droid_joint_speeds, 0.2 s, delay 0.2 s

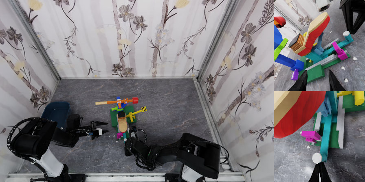R joints 66 89 26 22 17 45, 190 -5 42, 55 52 -65, 35 -85 -38, 0. L joints -7 98 19 47 61 68, 272 122 80, 29 -92 -26, -79 -7 -61, 35. Camera -128 -65 903, 64 0 -77, 0 -100 0

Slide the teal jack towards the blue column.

[-0.08, 0.06, 0.05, 0.02, -0.06, -0.05, 1.00, 0.00, 0.00, 0.00, 0.00, 0.00, 0.00, 0.60]
